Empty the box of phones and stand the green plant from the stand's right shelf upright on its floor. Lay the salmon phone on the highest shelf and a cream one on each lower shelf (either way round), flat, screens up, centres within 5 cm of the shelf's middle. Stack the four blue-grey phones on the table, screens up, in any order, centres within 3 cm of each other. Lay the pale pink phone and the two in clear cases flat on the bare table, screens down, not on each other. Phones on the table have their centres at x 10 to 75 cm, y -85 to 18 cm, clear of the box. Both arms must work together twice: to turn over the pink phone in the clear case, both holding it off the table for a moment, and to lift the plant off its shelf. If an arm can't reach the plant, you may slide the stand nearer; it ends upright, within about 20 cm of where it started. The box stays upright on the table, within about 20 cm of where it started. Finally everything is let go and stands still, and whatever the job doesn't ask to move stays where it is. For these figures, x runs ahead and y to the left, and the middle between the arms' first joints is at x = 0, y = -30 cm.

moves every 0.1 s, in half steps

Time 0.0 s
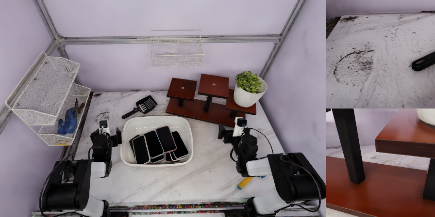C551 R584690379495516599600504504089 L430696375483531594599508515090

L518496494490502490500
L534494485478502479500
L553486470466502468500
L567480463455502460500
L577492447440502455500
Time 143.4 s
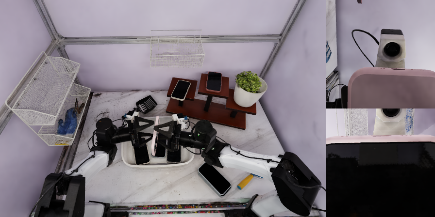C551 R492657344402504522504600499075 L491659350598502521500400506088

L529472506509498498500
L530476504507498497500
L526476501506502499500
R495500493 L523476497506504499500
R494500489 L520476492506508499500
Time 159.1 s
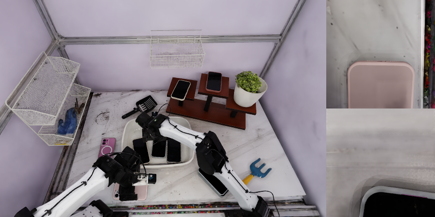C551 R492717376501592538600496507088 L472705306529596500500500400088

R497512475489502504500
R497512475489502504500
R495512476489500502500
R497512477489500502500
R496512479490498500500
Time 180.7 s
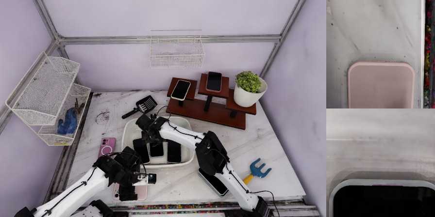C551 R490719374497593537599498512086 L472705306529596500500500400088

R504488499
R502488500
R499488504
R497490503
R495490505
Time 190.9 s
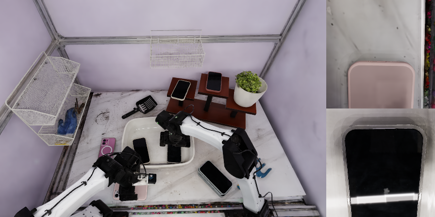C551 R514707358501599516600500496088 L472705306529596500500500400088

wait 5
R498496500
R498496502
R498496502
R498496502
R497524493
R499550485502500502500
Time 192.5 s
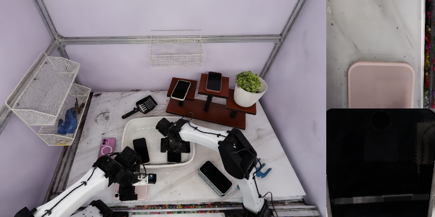C551 R515717355502599515600498497088 L472705306529596500500500400088

R497518503
R502516500
R502512500
R504514501
R506514499
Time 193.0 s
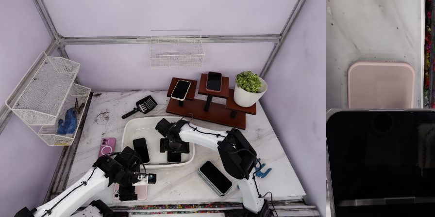C551 R514718356501599516600500497088 L472705306529596500500500400088

R506512499
R504508499
hold
hold
hold
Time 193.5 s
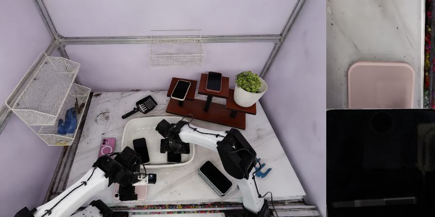C551 R515719355502599517600499496088 L472705306529596500500500400088

hold
L515460497494492491500
L532422494488484481500
L546374485480472469500
L551350472473466464500
R500502500498500500494 L546344455462462459500
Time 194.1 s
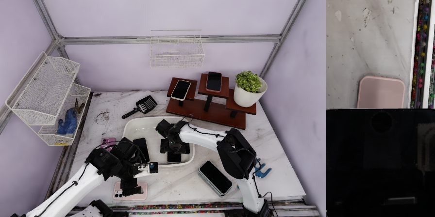C551 R515719355502599517600499496088 L478689308540591501510497401088

R500504500498500500494 L541344443452458457500
L537360451446454456500
L535372462442450455500
R498498502500500502480 L536398493443448453500
R498498502500500502480 L536416522445444450500
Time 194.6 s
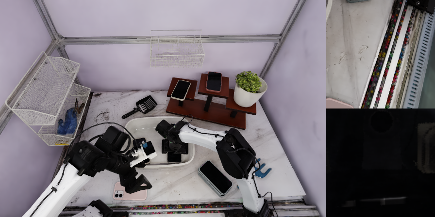C551 R515720355502599516600499496075 L486660303567574496535464414088

R500472502500500502488 L535438557450444448500
R500446502500500502488 L536448581457446444500
R493416503503506523488 L527462602459448442500
R482390506507512544490 L519472610462452439500
R470376508512516568490 L509472610462456437500
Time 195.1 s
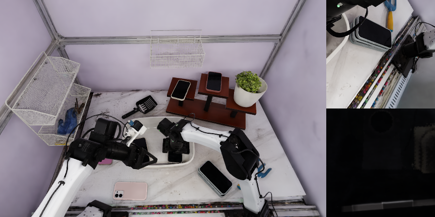C551 R516715354497599514600504493076 L489656320585551509548429447088

R456364515519518584490 L502470605463462433500
R432366520525518593490 L494462597464468431500
R411372522526514598490 L486460593464474431500
R397368521527512602490 L476462585465482435500
R392358518529508604490 L465464576468488440500
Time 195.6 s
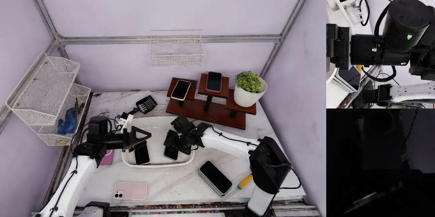C551 R510702353458587524586547482076 L485657339595521522525404485088

R399338505530504609490 L458470561474494449500
R403318494531500613490 L453476547477498456500
R414300480531494615490 L472478525484502468500
R419286466530488617490 L492482510490504478500
R430278456531482615490 L530476494501506486500
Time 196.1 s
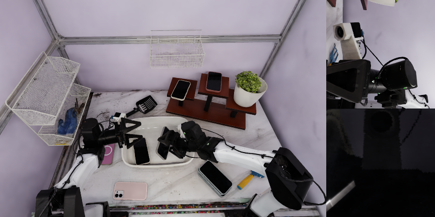C551 R501690349426559532556581481076 L478659349596504526503400507088

R443272449531478613490 L553478491506504493500
R459284450532478601490 L547482492507502495500
R472296451532478589490 L522488503507494497500
R483326464533484568490 L502492511506490499500
R490352471530486551490 L498494510508490500500
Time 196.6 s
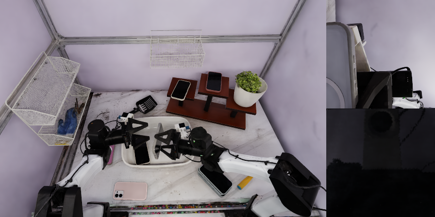C551 R493671343406520529517598486076 L485657346598502521500400507088

R496376479529490539490 L498494508508492500500
R498390481526492532490 L497494505508494500500
R500400482524492530490 L497494503506496499500
R500402482525492528490 L498494502
R501410484523494525490 L500496500
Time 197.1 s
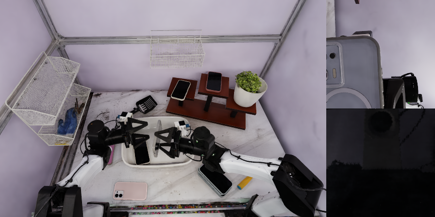C551 R493664341405511528509599491076 L485656347597501523500400505088

R500432490520496521490
R499458496514498513490
R498480502507500508490
R497494503
R499498504
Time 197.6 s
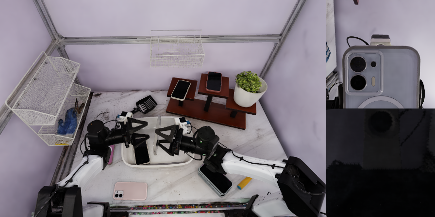C551 R493656340404501526501600498076 L485656347597501524500400504088

R499502504
R499506504
R499506504
R499506504
R499506504
R499506504
R500506502
R500506502
R498506502 L516498499
R498506502 L533498499499502504500
R498504502 L541498500
L540496504
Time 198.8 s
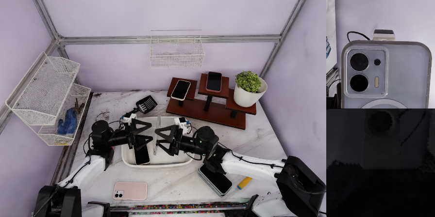C551 R493657340404502526501600498076 L489657346598502521500400506088

L531490509
L529488510506496501500
L529486510506496501500
L529486510506496501500
L520486512506496501500
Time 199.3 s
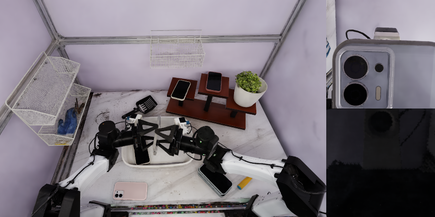C551 R493657340404502526501600498076 L495657345598503521501400506088

L509488514504496501500
L503490515
L503490513
L504490511
L504490511
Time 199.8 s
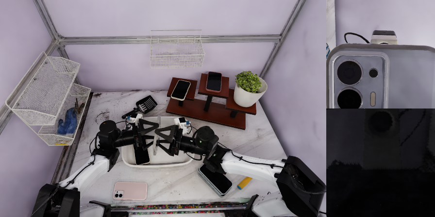C551 R493657340404502526501600498076 L496656346597503523501400506088

L504492509504500501474
L503498505502500500474
L502502502500500500487
L502502500502500500489
L502502500502500500489
L502502500502500500489
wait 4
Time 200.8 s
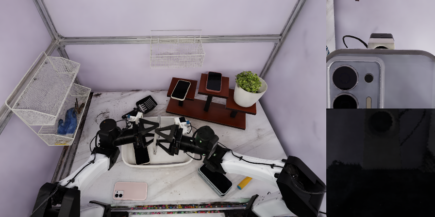C551 R493656341404502527501600498076 L496656347597503523502400505075

R500502498500498498514
R500502498500498498514
R500502498500500498511
R502506498 L496494499
R502506498 L494494499
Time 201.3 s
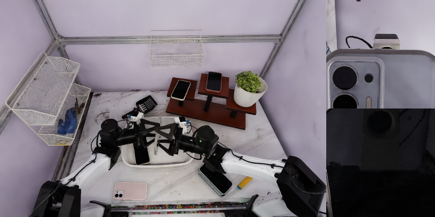C551 R493656341404501527501600498088 L497657347597503523502400504075

R502506498 L494494499
R542506493 L497494497
R582508489 L497494495
R626518496500508500500 L461494508500498500490
R648526515500518500500 L424494521500494502490
R647546531498528500486 L408500566505474513490
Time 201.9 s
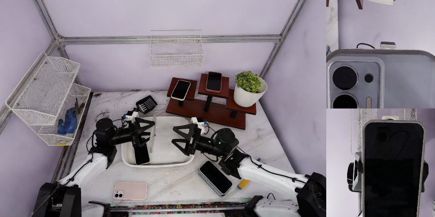C551 R513656342406499535499600501085 L489657351596504529503400506075

R640558542496534499486 L416504597513462525490
R637560549496540501480 L428508616516456540490
R638556554495544503487 L426528627514450550490
R638548552497546503481 L412550626506448560490
R641544550497548503488 L398560624502448568490
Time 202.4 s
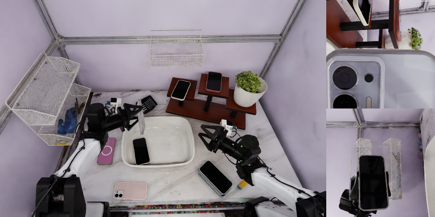C551 R539665353420500560500600500057 L476657371583519553523403499075

R641542548497548503485 L390558616499456573490
R643544547497550503491 L383554608498460577490
R644548545497550503495 L378550601495470583490
R644554543495550503500 L376548594490476584490
R645552541495550503500 L378554582484484586490
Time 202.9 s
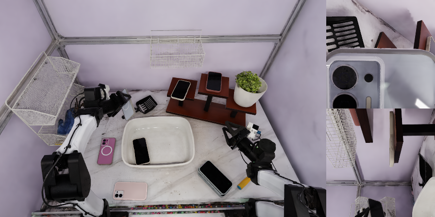C551 R573673366450500587499600500042 L454665396547553570566426511075

R647546539496552501500 L381560571478490585490
R647540539498552502500 L390580548468500585490
R652538543498554502500 L395596533462506582490
R647530548500552500500 L404622508453514578490
R643524551502548498500 L410638489446518572490
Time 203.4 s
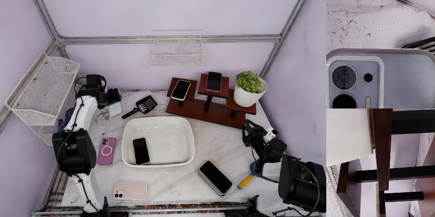C551 R602682375481504598498600496042 L435680408515580559593469519075

R596514557503534497500 L423656476446522562490
R555508561502522498500 L435664470450522553490
R524504540502512498500 L453652472463518537490
R512508519500508500500 L466642478474512525490
R512518502496508501500 L477610485485506513490
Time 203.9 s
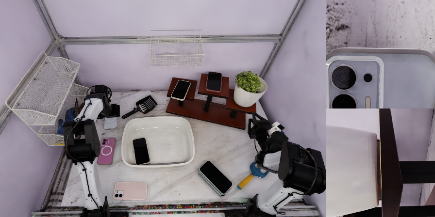C551 R611681384491501600499600499042 L427708403499594535599497511075

R511520498496506501500 L482578498494502509490
R509520498496506501500 L487546505
R507520497496504501500 L486530507
R507518497496504501500 L489530504
R503514497 L491538496
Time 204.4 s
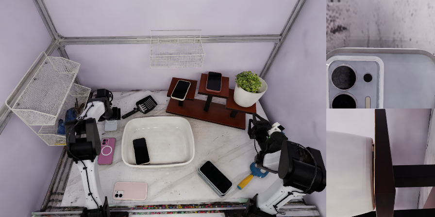C551 R612682384493501600499600499042 L426713405497593537599499510075

R503510497 L492544490493498503490
R501508496 L492546488493498503490
R501506496 L492540490494498501490
R498504498 L491532492494500501490
L491526494494500501490
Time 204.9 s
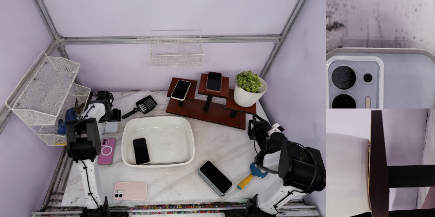C551 R612683384493502600499600498042 L426716404497593537600500510075

L491526492494500501490
L491524492494498501490
L493524492494498501490
L493522492494498501490
L495514493
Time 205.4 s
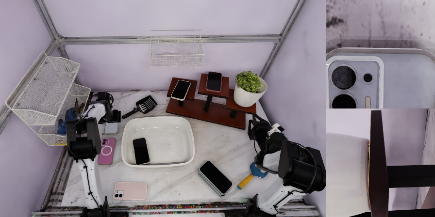C551 R612683384493502600499600498042 L426718404497594535599500510075

L497506495
hold
hold
hold
L500500498500500500515
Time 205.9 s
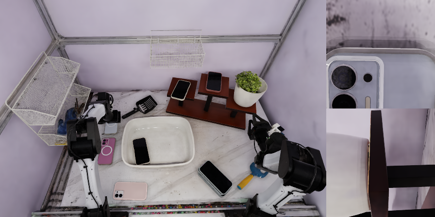C551 R612683384493502600499600498042 L425719403496594535599500510077

L500500498500500500515
L500500498500500500511
hold
L501500496
hold
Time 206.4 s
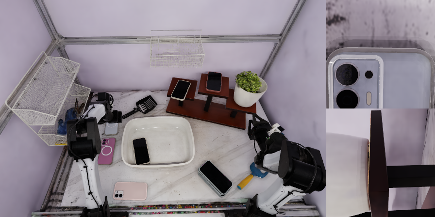C551 R612683384493502600499600498042 L425719403496594535599500510088

R506502518 L502458498
R512502537 L502418498
R519502553 L529374490502506502500
R522500562 L555338483507510504500
R514500542500500500460 L582332458509516506500
